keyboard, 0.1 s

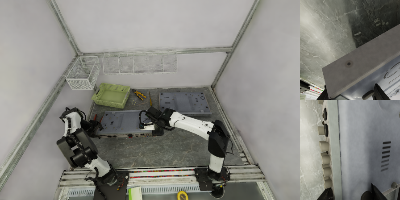R 20 765 361, -22 96 15, -2 -16 99, 52. L -349 765 349, 36 93 9, 22 -18 96, 51. Camera 885, -1 77 63, 100 2 0

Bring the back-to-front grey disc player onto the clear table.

R> a1 r3 w6 k2 x22 L> f1 w3 k2 x20
